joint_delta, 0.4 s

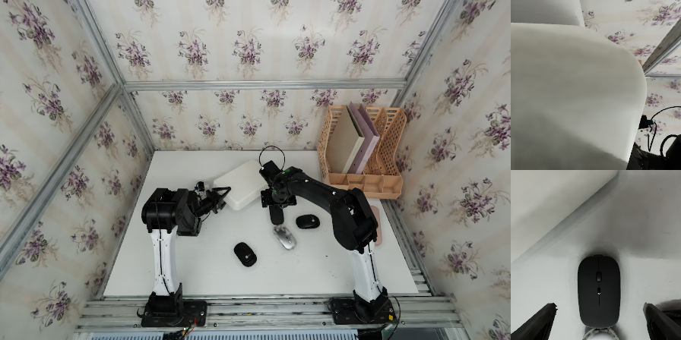R joints 36 124 98 -53 8 31, 385 -48 69, 25 2 -97, 7 -100 0, 84. L joints -3 132 45 78 47 -83, 446 156 58, 63 -77 -10, 7 -8 99, 40. Camera -127 49 895, 64 -1 -77, -1 -100 0

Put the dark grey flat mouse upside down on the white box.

R494533469567497490501 L499500498502498500488
